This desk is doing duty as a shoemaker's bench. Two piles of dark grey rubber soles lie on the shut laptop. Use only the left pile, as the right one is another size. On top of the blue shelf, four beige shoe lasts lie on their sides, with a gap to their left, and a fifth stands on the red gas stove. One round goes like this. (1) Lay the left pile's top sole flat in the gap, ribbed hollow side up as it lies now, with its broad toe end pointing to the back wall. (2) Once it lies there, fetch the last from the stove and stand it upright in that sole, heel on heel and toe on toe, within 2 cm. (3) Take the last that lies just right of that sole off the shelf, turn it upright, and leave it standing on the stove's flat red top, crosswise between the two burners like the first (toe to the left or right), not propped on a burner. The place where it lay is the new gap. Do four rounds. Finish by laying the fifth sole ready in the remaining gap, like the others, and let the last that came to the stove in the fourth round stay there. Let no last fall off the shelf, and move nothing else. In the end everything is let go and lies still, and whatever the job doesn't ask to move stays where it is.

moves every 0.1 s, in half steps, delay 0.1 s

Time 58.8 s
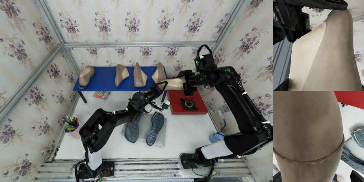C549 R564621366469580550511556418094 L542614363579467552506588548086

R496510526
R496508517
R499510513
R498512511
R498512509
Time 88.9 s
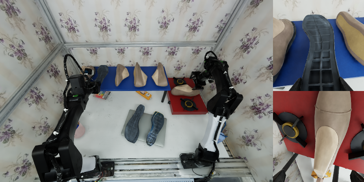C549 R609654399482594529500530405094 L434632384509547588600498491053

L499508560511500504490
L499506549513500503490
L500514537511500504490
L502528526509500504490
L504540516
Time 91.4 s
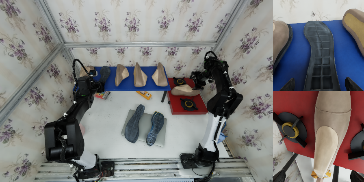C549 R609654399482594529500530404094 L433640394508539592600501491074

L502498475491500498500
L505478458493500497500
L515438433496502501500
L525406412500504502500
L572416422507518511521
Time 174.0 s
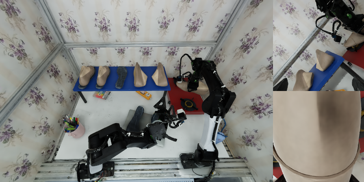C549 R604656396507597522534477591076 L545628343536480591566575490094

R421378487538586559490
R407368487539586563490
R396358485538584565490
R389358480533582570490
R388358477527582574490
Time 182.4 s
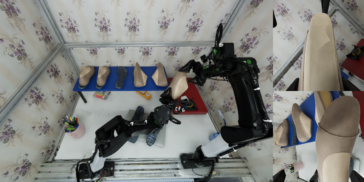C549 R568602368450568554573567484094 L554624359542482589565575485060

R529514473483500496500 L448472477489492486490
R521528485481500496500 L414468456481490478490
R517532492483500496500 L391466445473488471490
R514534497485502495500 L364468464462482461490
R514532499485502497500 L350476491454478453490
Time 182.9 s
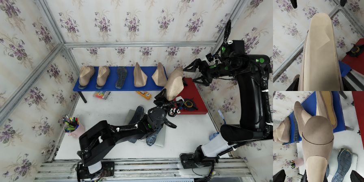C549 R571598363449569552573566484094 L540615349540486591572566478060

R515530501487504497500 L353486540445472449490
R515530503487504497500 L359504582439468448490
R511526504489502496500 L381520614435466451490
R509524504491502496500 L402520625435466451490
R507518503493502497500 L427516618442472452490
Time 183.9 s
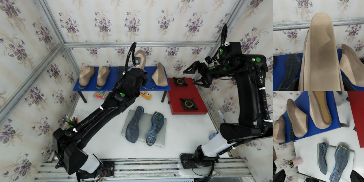C549 R573603363451572548574564479094 L500600379511521597599496489060

R500496500 L461534552475478481490
R500496500 L465526545482480484490
R498496499 L475524534488482491490
R500496498 L484524528491486498490
R500496500 L487524525494488501490
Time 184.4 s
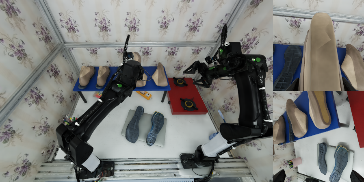C549 R573603363451573548574564479094 L496601383509529595599485496060

R500496500 L487522525497488503490
R500496500 L487518525499488502490
R500496500 L485518526499486504490
R500496500 L487514524499488504490
R498496500 L485506516500490502490
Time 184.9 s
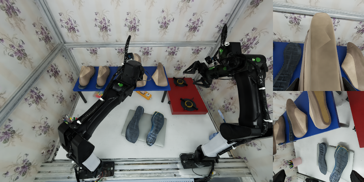C549 R573603363451573548574564479094 L496605386507532594599486498060

R498496500 L487496507502492501490
R500496500 L492488500504494499490
L496488499
L500492498
L503496497
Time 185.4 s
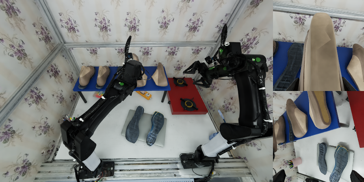C549 R573603363451573548574564479094 L494605387502532595599486502060

L503498497
L503498497
L503498497
L503498497
L503498497
L503498497
hold
L482510512497500505490
L463524527494500510490
L436544543487500515490
L413562559482498521490
L413582559481500523490
L426600554477504524490
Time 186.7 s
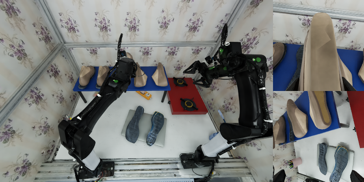C549 R573602364451572549574564479094 L480607394496533594599490508060

L452610542478510519490
L471612535479512515490
L488610527484512512490
L496604526490510509490
L501598522493508506490
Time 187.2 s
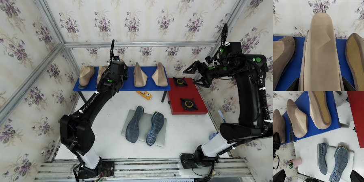C549 R573602364451572549574564479094 L471621398494542591600498507060

L503590522497506503490
L503576520499506502490
L500564516
L499544515
L498532511
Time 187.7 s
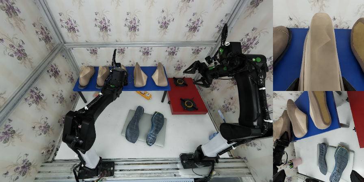C549 R573602364451572549574564479094 L471634400495543590600499505060

L500526508
L499530506495502503490
L499534504493502504490
L497536505493502504490
L499534504493502504490
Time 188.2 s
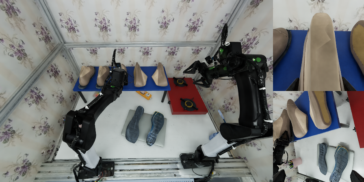C549 R573602363451572549574564479094 L472634401496541591600499505060

L499526502495502503490
L500514500
hold
hold
hold
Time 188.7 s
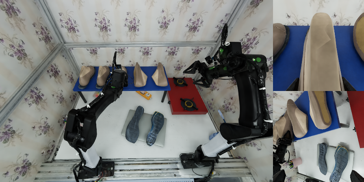C549 R573602363451572549574564479094 L471638402496544590600501504060

L500498498500500500525
L500498498500500500525
L500498498500500500522
L495520489488500503500
L495530487484500504500
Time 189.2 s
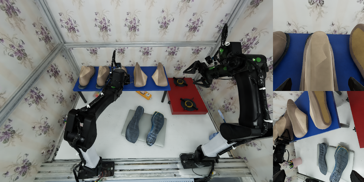C549 R573602363451572549574564479094 L472633403497537593600498504083

L495532487482500504500
L496516464484500504500
L499498443486500503500
L502470409490500502500
L506458384490500502500
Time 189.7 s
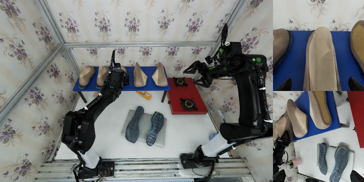C549 R573602363451572549574564479094 L470629397496539592600499505083

L551484392487504513511
L592514411481506523511
L620556442475508533506
L622574461474506539500
L603570482480502539500
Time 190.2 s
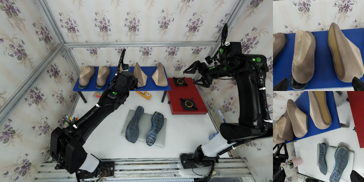C549 R573602363451572549574564479094 L487620381501539592600506496094

L589564494485500540500
L570554509488500536500
L556548520491500533500
L540544522492500528500
L531546519491500525500
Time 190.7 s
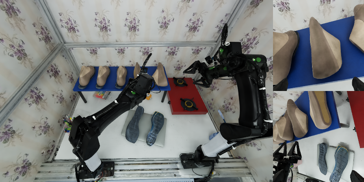C549 R573602363451572549574564479094 L506626382498542591597523491094

L519542512490500519500
L513540503491500514500
L510538498491500512500
L508538498491498512500
L510538498491498512500
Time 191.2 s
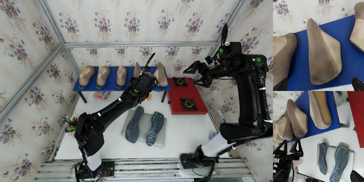C549 R573602363451572549574564479094 L507626383497542591596526491094

L510536498491500512500
L508536498492500510500
L502526500494500508500
L500512500
L500504500
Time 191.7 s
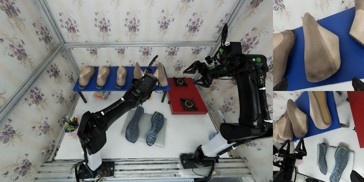C549 R573602363451572549574564479094 L508631383495545589595530490094

hold
hold
hold
L503516514
L506534527501500498500
L505544540
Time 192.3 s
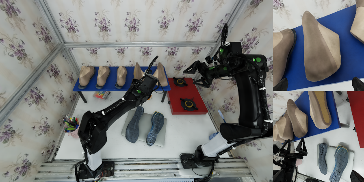C549 R573602363451572549574564479094 L508633384494546589594531490094

L505548548
L498536546
L493524543
L497508530505502495500
L500494518505502495500
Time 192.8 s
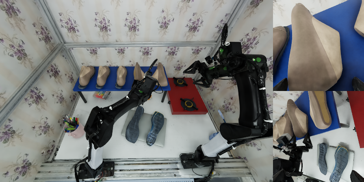C549 R573602363451572549574564479094 L509641391492547588594533491094

L501488512504502493500
L500492510503502495500
L500492510503502495500
L500492510503502495500
L500494508503502495500
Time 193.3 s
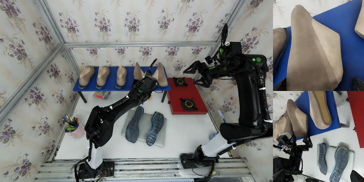C549 R573602363451572549574564479094 L509640391494545589594532490094

L499496506
hold
hold
hold
hold
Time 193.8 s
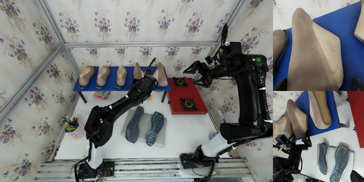C549 R573602363451572549574564479094 L509640392495544590595531490094

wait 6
L494508508
L490516517
L487520525
L491526531
L498524527
L504516526
L506500517
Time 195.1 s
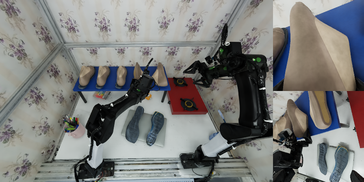C549 R573602363451572549574564479094 L507644397494545589595531491094

L505498511
L503498505
L503498505
L503498505
L503498505
L503500503500500500460
L502498501500500500460
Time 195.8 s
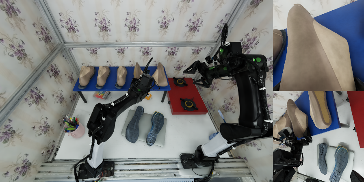C549 R573602363451572549574564479094 L507644398495545589595531490090

L500498500500500500460
L500500500500500500460
L500500500500500500460
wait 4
R489504505499494504500 L500474498504500501490
R479508509500488508500 L501450496508500500490
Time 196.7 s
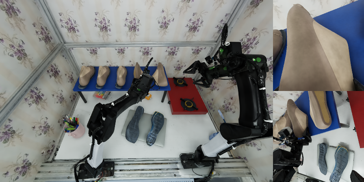C549 R573602363451572549574564479094 L507644398495545589595531490085

R465514516499482515500 L501418487515500501490
R454522523498476517500 L502390481521500501490
R443532530495468524500 L502360465528498498490
R434538534496464528500 L500332447534496496490
R428542533495460532500 L503304415539498491490
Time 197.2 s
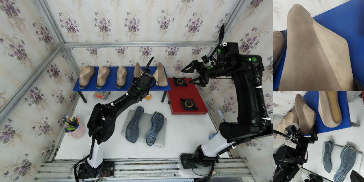C549 R566603366438565543568573488094 L508642396494547588592537487085

R425540530495458534500 L504276392545496483490
R428530525499460533500 L497276373545498473490
R433528520499462533500 L489294363541496466490
R438526514499464533500 L478332351532498460490
R443526513499466531500 L472362344525500455490
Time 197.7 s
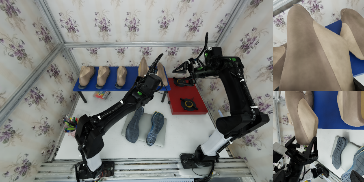C549 R555607370419552528554584500094 L514617374504536593593533483085

R449526512498470529500 L464392336515504449490
R455526508498472527500 L457404333512506444490
R460524505498476525500 L447422334506510437490
R462524505497476523500 L442440337500512430490
R468524503495480522500 L473476385491516426490
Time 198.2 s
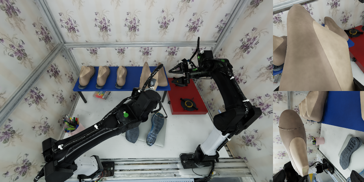C549 R550609372410540518542591507094 L512609343522535591595514471085

R470524503494482518500 L513508433484520422490
R474526502493484516500 L555522506485516434490
R476524501495486515500 L580522551489514445490
R480526501493488512500 L577494575500510449490
R484526502492490508500 L567472577509508449490
